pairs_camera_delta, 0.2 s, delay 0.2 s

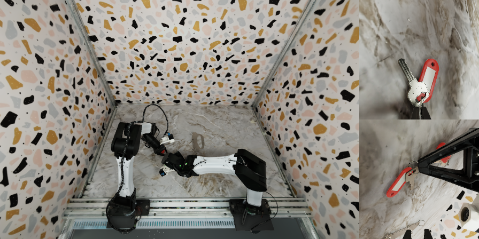R -22 216 862, -19 -8 98, -53 -83 -17, 12. L -80 224 929, 64 71 31, 25 18 -95, 3. Camera 874, 3 -64 -76

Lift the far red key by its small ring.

R: position x=+0 y=+0 z=+0 grip=+1 | L: position x=+3 y=-3 z=-4 rotation rx=+8.2 ry=-0.4 rz=+11.2 grip=-3
